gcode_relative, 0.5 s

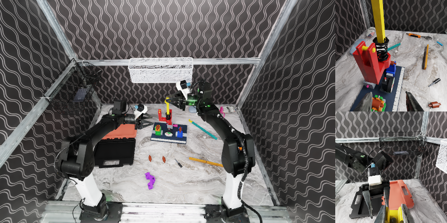R 454 -23 356, 8 100 0, 100 -8 -1, 20. L 420 84 218, 17 -93 -32, -98 -18 0, 46. Camera -82 -44 870, 66 4 -75, 3 -100 -3

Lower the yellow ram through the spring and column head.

T1 G91 G1 X-0.3 Y0.2 Z-11.2 A-0.1 B-0.1 C-0.2 S0.0
T2 G91 G1 X0.0 Y0.0 Z0.0 A0.0 B0.0 C0.0 S46.3
